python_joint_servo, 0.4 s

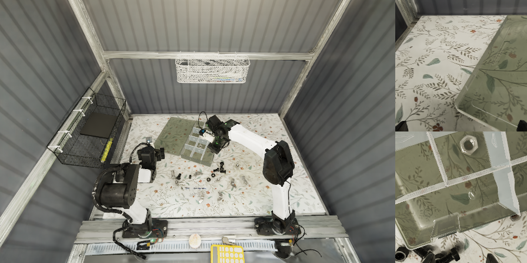R joints 36 119 103 -59 1 -17, 374 -36 111, 21 13 -97, 79 -61 8, 43. L joints -2 93 25 43 -13 0, 399 327 81, 89 19 -42, 16 -98 -9, 94. Camera -129 71 877, 63 -1 -77, -2 -100 0
right.servo_j([0.626, 2.077, 1.794, -1.032, 0.023, -0.294])
right.gripper.move(0.043)
left.servo_j([-0.039, 1.622, 0.436, 0.755, -0.224, -0.005])
left.gripper.move(0.094)

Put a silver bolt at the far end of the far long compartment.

right.servo_j([0.592, 1.806, 1.477, -0.933, 0.041, -0.164])
right.gripper.move(0.048)
